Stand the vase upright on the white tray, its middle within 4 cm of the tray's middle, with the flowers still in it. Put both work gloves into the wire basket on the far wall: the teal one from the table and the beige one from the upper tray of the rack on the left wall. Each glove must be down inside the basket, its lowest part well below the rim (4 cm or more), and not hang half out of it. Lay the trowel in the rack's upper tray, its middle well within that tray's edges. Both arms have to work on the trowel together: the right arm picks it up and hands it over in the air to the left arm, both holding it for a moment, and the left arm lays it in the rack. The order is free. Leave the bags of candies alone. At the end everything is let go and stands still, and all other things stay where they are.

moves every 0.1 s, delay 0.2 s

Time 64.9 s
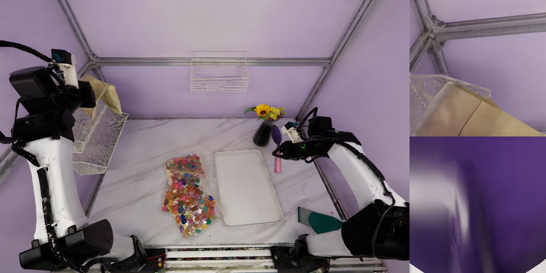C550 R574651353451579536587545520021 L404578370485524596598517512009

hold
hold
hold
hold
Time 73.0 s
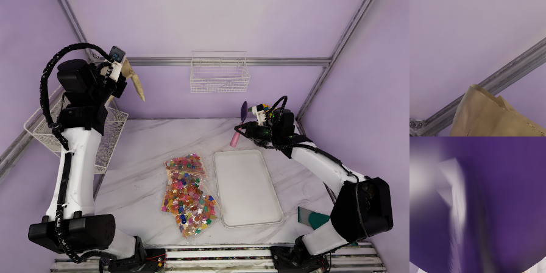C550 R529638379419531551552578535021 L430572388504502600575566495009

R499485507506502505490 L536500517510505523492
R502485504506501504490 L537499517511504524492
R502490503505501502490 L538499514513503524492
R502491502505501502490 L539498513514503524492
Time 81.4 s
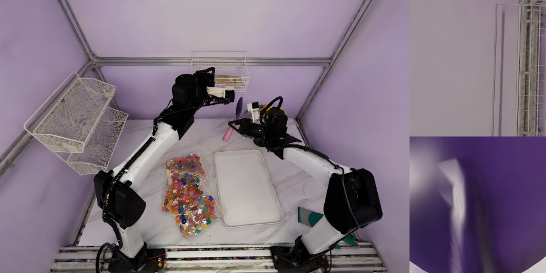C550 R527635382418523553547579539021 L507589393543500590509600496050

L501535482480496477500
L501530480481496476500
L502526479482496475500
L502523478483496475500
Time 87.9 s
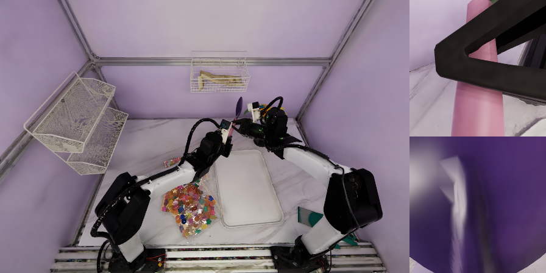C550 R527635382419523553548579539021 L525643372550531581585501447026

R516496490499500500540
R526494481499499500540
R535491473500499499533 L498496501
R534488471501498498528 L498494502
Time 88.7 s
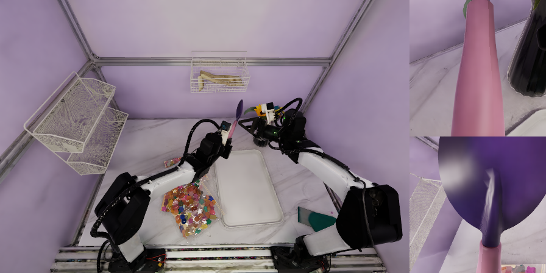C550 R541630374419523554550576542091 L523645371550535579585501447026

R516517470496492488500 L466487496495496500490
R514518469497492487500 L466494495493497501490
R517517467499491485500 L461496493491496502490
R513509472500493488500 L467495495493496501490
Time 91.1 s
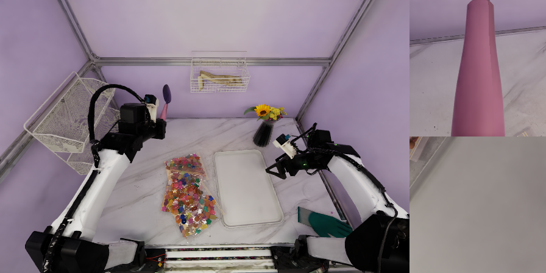C550 R572658340442576528568527568091 L452620370519556581598491483026

R514515465493492490500 L474482498499498500490
R515515463493491489500 L473487498498498500490
R518517461492490487500 L465484500497496500490
R513514465492492490500 L474488502498497501490
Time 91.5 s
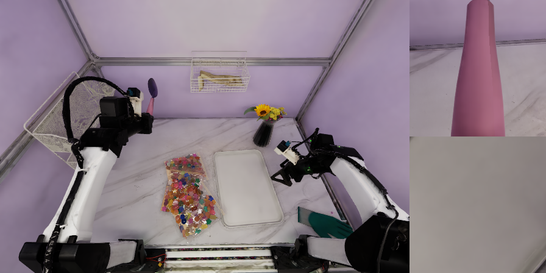C550 R576661336448582525566520572091 L443614369515555582599490488026

R514513464492491490500 L475491502498498500490
R516514463492491489500 L473493501497499500490
R519515460491490488500 L464489502497497500490
R513512464491492491500 L472490502
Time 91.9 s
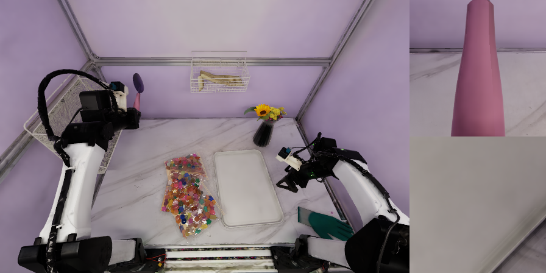C550 R583665330458588520562512577091 L431608369509555583599490496026

R514511464491491491500 L475491501498499500490
R515512462491491490500 L473494501497499499490
R518513459491490488500 L464491502498498499490
R513510463491492491500 L471495502
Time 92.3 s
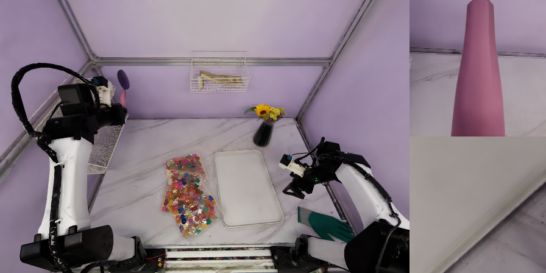C550 R588668326466592517558507581091 L422604368506555583599489500026

R513510464491491491500 L473498501497499499490
R515511463490491491500 L472499501497500499490
R518514460489490489500 L464497502497499498490
R512510464490492492500 L470500501497499499490
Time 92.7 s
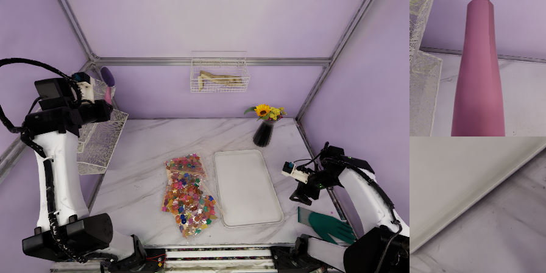C550 R595671320477596513552501585091 L408600368501556583599488507026

R512510464490491491500 L473507501495500498490
R514510463490490490500 L473514500493501497490
R517512460489489489500 L465516500493500496490
R512509466490492492500 L471516500494500497490
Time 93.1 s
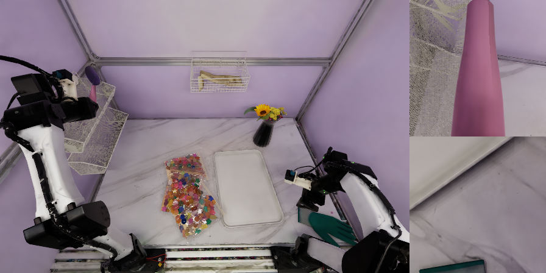C550 R600674315487599509545498589091 L397600368498558581598487512026

R514510466490490491500 L477524501491502497490
R516511464490489489500 L482527502489504496490
R516512463489489489500 L482527503489504496490
R510508470490492493500 L485533502488503496490
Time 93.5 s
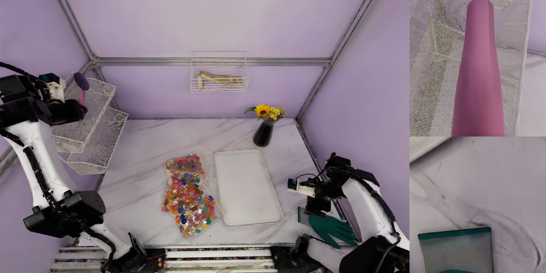C550 R605677310496600506539496592091 L388604367497563578598486515026

R503504477492495497500 L494534500488503496490
R499503481492497500500 L501530501490504497490
R496503481492498501500 L500524502492504498490
R494503481492499502500 L499521503493503499490
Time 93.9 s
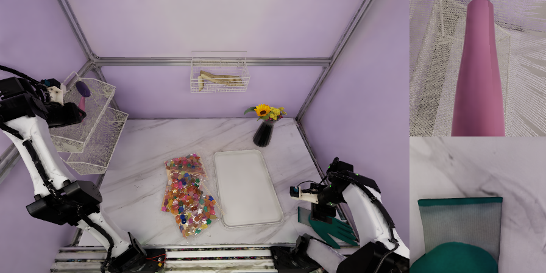C550 R609678307504600504533495594091 L384612367500570571597484516026

R494503481493499502500 L498522504494503499490
R493502482493500502500 L499520504495502499490
R494501485494500502500 L499519503496502500490
R496500490496500502500 L499517503497502500490
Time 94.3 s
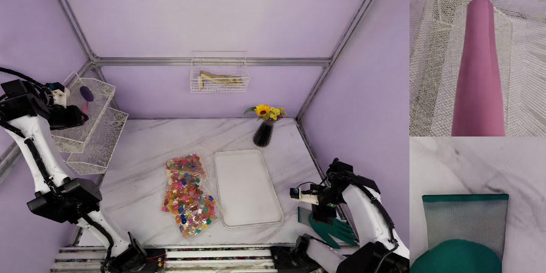C550 R609678305504600501532498595091 L384617367503574567597483515026

R497500494497500502500 L499512503
R498500497 L500504502
L502503499
L501503499
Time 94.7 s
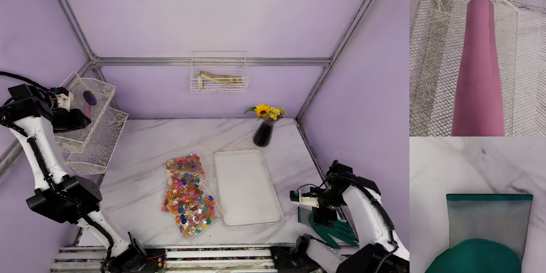C550 R608678302503600497532502595091 L383620368503574567597482515026

L501503499
L502503499
L502503499
L501503499
L501503499
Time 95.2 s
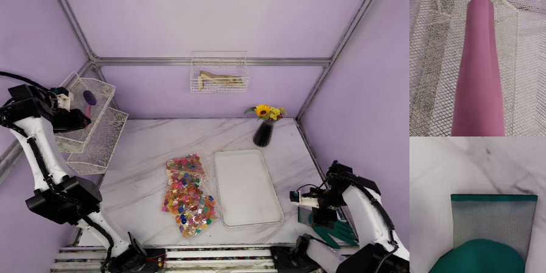C550 R608678302502600497532502595091 L383620368503574567597483514026

L501503499
L501503499
L501503499
L500503499
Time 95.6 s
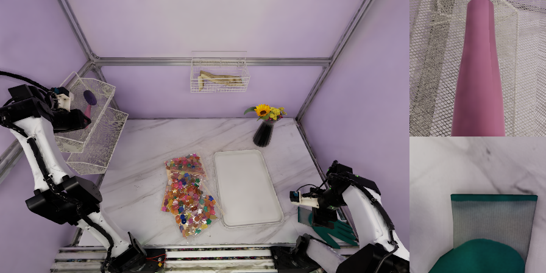C550 R608678302502600497532502595091 L383620368503574567598484513026

L500503499
R501514502 L500503499499499500521
R501527503 L500503499499499500521
R501539503 L501496498500499500519
R502542505 L499489498
R504533508503501498500 L501474495504495500500
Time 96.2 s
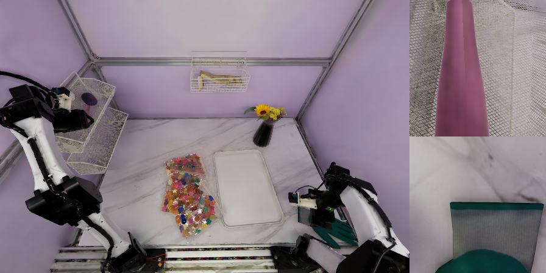C550 R607687301501600494532505595091 L384620368503574567598484513046

R504525510505501497500 L503462495509493500500
R504514510505501497500 L503472497507494499500
R503510508504501498500 L510466491510494500500
R502510505 L516457485513495503500
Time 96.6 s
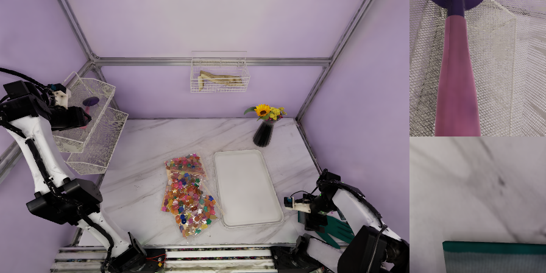C550 R608694302502600496532503595091 L384615366500573568597484517046

R501510502 L520453483515496504500
R500509500 L521454485516498506500
R500506501 L518464489514500506500
R500505501 L515476492510501504500
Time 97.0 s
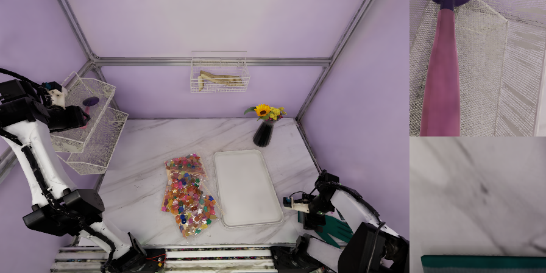C550 R608697303502600497532502595091 L391605359495567574597486519046

R499505500 L511481496509501504500
R499504499 L509482498508501504500
R498504498 L508482498508501503500
R499503498 L507480498508501504500
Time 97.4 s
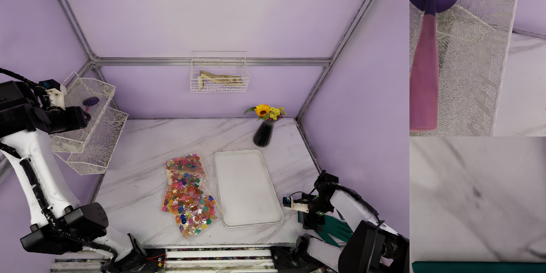C550 R608697303503600498532501595091 L395604356494565576598488517046

R498504498 L506481498508501503500
R498504498 L507483498508501503500
R498505499 L505484500507501503500
R499507499 L503484502507501502500
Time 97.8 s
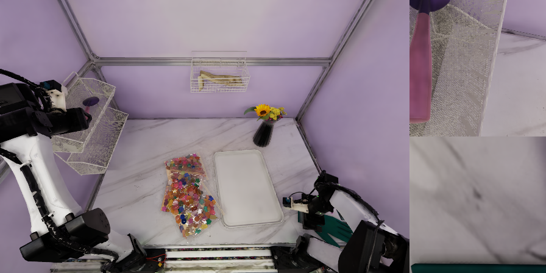C550 R608698303503600498532501595091 L397602355494563577598489517046

R499506499 L501484504506501502500
R499505498 L501485505506501502500
R498505498 L501485504506501502500
R498505498 L501486504506501502500
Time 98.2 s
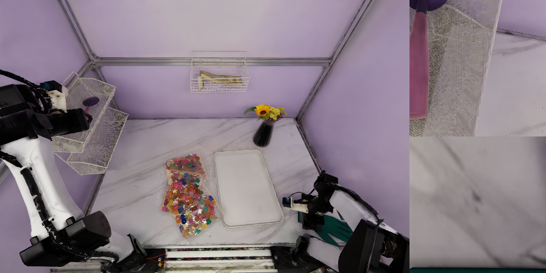C550 R608698304503600498532501595091 L397602354494562578598490516046

R498505498 L501486504506501502500
R498505497 L501488503505501501500
R498505497 L502490501504501501500
R499505497 L503493500
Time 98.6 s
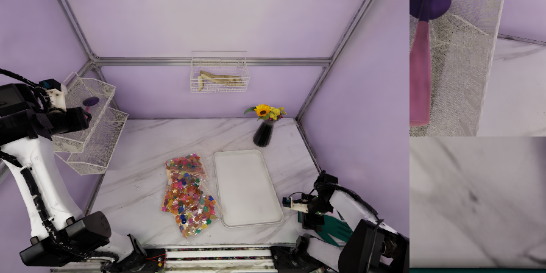C550 R608698304503600499532500595091 L397600355493560580598491516046

R498505497 L502497499
R498505497
R498505496
R499505496 L500503500
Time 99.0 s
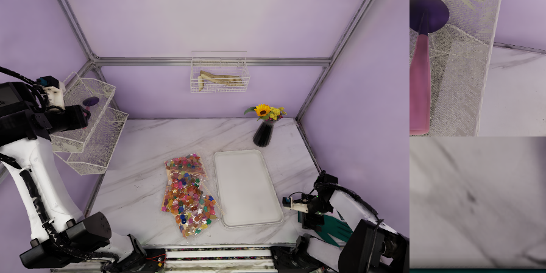C550 R608698304503600499532500595091 L397598355493557582599491515046

R499505496 L500503500
R498505496 L500503500
R498505497 L500503500
R498505496 L500503500
R498505496 L500503500
R498505496 L500503500
R498505496 L499502500
R498505496
R498505496
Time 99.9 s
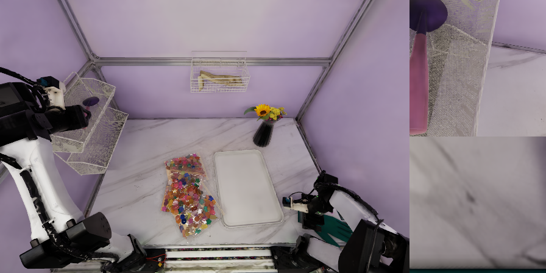C550 R608698304503600499532500595091 L398598355493558581598491515046

R498505496
R498505496498501500460
R498505496498501500460
R498505495498501501460
R498505496498500501460
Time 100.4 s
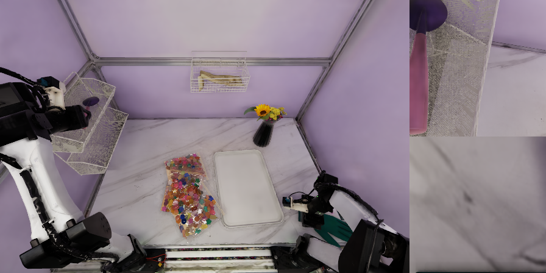C550 R608698304503600499533500595076 L398598355493558581598491515046

R498505496498500500460
R496490496
R495476496
R492461500499502502490
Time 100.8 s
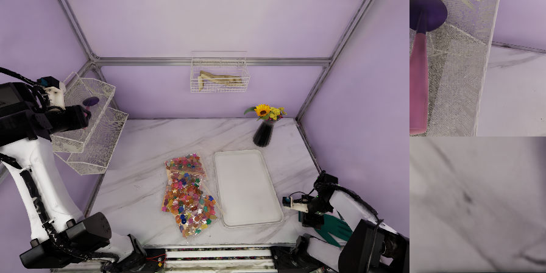C550 R608698304503600499533500594076 L398598355493558581598491515046

R490449507501505503460
R485443516504510507460
R479442519504515512460
R481459511502513511490
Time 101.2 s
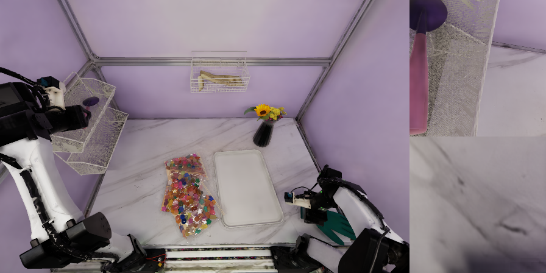C550 R607686308501600502536498593075 L398598355493558581598491515046

R485477502500509508490
R489493494497505505490
R492495494497502503490
R495495497
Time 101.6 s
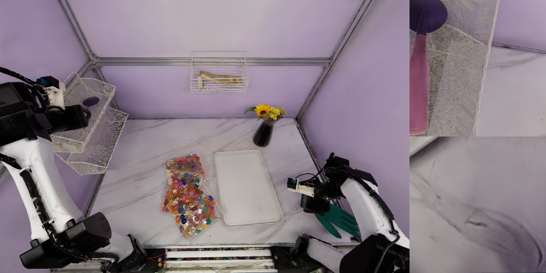C550 R604677311494600505545498589075 L398598355493558581598491515046

R496495499
R498495500
R500496502
R501497502
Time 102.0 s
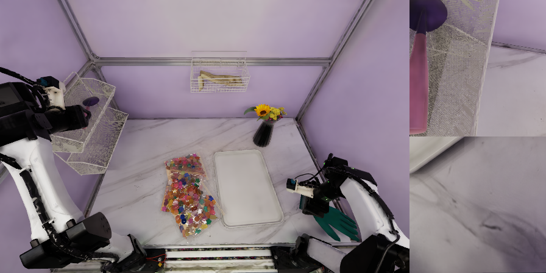C550 R602676310492600503546501589075 L398598355493558581598491515046

R501498501
hold
hold
hold
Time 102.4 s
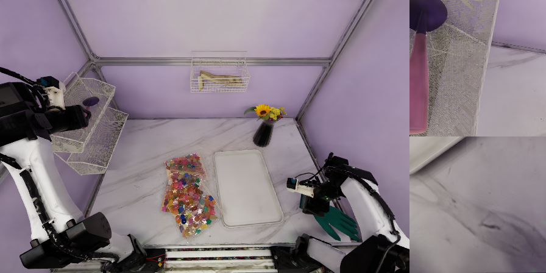C550 R602675311492600504546501589074 L398598355493558581598491515046

R494487512504506504490
R487474523508512508490
R482465532510517511490
R478465533510519514490
R476468531509520517490
R476469532508521518490
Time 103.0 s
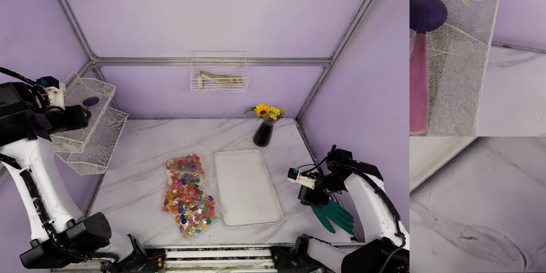C550 R598664321485597517558495581074 L398598355493558581598491515046

R475468533509521519490
R475467535509521519490
R475466536509522519490
R476464539509522520490
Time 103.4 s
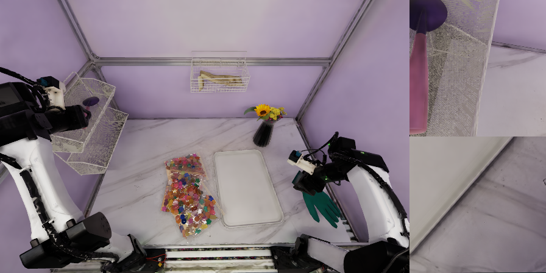C550 R591654329474592529573499569074 L398598355493558581598491515046

R477463542510522520490
R478462543510521520490
R477461544510521521490
R477459545510521521490
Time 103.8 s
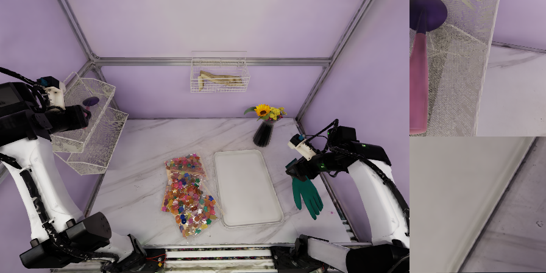C550 R584645338467586540583507555074 L398598355493558581598491515046

R477457545510521522490
R477456546510521522490
R478455546510521522490
R478454547510521522490
